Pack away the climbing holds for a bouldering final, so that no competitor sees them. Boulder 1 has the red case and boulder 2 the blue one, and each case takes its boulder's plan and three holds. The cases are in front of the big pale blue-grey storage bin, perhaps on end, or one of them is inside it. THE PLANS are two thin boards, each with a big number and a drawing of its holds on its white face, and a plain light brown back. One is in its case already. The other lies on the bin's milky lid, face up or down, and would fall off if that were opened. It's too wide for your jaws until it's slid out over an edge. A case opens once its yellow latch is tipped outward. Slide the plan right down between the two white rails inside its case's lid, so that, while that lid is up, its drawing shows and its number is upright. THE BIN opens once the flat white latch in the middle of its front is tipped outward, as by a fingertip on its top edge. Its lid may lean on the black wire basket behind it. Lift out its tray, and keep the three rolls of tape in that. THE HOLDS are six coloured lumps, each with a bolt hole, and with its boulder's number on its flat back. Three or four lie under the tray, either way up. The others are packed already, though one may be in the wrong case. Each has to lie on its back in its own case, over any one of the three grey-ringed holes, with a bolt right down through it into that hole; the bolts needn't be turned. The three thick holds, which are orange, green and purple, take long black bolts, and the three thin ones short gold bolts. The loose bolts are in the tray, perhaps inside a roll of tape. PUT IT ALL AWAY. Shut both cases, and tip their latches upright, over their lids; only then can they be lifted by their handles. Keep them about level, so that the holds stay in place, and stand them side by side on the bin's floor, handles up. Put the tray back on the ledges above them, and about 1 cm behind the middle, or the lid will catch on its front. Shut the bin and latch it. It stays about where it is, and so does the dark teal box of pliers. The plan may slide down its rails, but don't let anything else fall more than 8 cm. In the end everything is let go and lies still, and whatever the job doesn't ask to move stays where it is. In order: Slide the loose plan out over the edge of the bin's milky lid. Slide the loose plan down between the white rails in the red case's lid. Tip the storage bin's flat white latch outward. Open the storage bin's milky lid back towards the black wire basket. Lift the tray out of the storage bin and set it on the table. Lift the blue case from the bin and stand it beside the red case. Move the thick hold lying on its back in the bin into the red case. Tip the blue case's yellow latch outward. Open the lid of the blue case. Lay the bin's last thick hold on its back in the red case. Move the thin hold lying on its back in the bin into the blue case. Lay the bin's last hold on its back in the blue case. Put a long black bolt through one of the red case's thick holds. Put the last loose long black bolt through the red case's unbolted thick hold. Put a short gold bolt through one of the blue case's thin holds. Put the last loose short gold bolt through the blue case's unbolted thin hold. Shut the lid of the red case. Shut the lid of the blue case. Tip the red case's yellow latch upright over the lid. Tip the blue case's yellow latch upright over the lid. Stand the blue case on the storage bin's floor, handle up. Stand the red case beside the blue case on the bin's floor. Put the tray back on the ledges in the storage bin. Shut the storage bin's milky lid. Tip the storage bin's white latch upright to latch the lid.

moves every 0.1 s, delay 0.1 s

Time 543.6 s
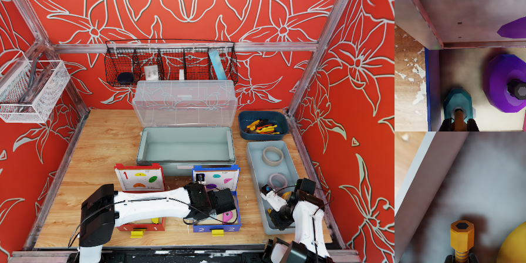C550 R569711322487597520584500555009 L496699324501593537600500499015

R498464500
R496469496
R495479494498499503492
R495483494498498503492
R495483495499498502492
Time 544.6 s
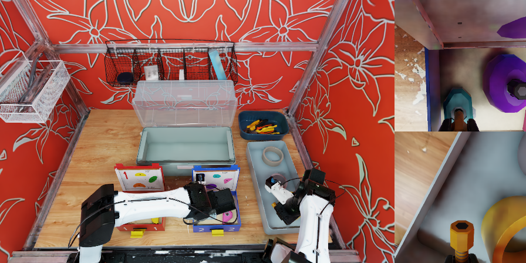C550 R570697322487597519584501555009 L496699324501593537600500499015

R498485499
R498488500
R497491500
R497492500
R497492501
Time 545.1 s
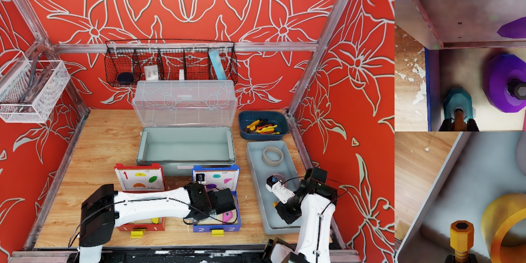C550 R570695321486597519584501555009 L496699324501593537600500499015

R498492501
R498493501
R497496501
R497498500
R498499501
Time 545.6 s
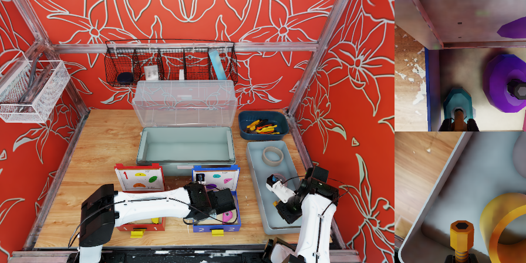C550 R569693321486597520583500555009 L496699324501593537600500499015

hold
hold
hold
hold
hold
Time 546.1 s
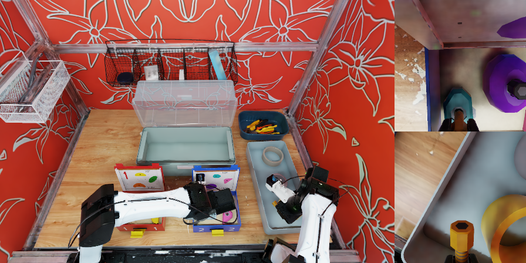C550 R569693321485597520583501556009 L496699324501593537600500499015

L500502499
L501505497
L501507496
L501508496
L502508497
L504507497
L504510497
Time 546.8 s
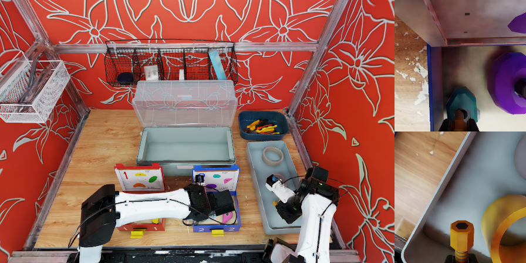C550 R569693321485597520583501556009 L496700324499593536600501499015

L503514496
L502514496
L501514496
L501514496
L504514495
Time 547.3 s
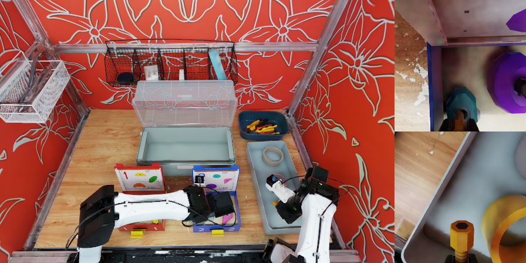C550 R569693321485597520583501556009 L495700324500592538600500498015

L506514494
L506514494
L509514492
L512513491
L512513492497499500490
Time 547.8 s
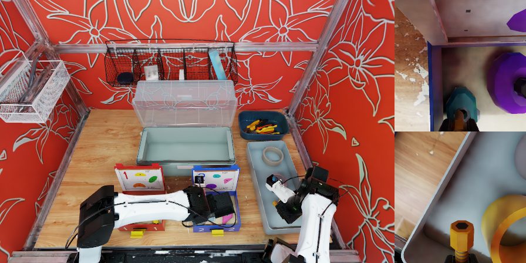C550 R569693321485597520583501556009 L496701324500592539600500499015

L510513492497499500490
L508507496
L507503498
L507503498
L507503498
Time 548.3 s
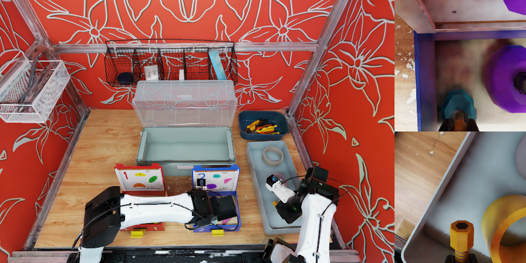C550 R569693321485597520583501556009 L497703322499593538600501499015

L507503498
L505502498
L503501499
hold
hold
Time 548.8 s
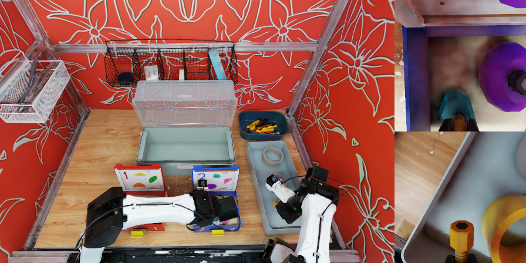C550 R569693321485597520583501556009 L499704322500593537600500500015

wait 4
L500501500
L500501500
L500502500
L500503500
L499504500
L499505500
L498507500
L498509499
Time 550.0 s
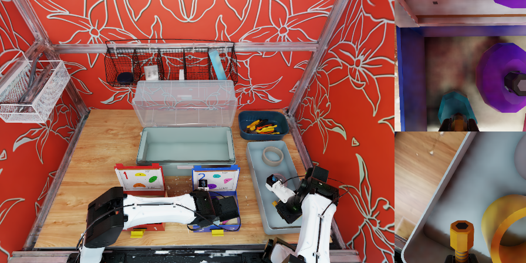C550 R569693321485597520583501556009 L499704322501593537600499500015

L497512500
L497515500
L498516501
L498513500
L498509500
